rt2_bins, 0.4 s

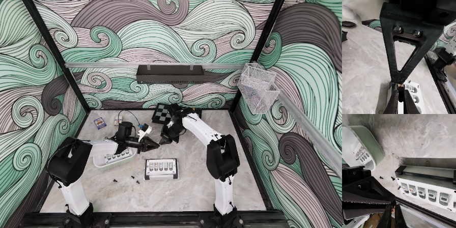R 328 -22 166, -11 59 -80, -25 -80 -55, 6. L 317 7 150, -6 -98 -19, -91 -2 41, 8. Camera -123 -65 854, 69 -1 -72, 0 -100 1

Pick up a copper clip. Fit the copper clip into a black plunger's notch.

0 128 128 128 128 128 128 255 128 128 128 128 128 128 255
